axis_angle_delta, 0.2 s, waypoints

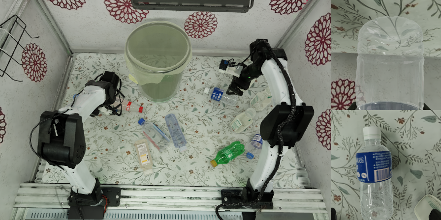R 472 -271 132, 19 27 -94, 91 -42 6, 94. L 364 387 103, 14 76 -64, -99 14 -6, 58. Camera -25 38 860, 44 -1 -90, 1 -100 2

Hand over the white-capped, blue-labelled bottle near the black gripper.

right position: -0.7 0.6 -2.3; rotation: -0.21 0.84 0.50 6.2; gripper: 9.4
left position: -1.0 0.5 -1.8; rotation: 0.67 0.74 0.00 2.9; gripper: 4.5
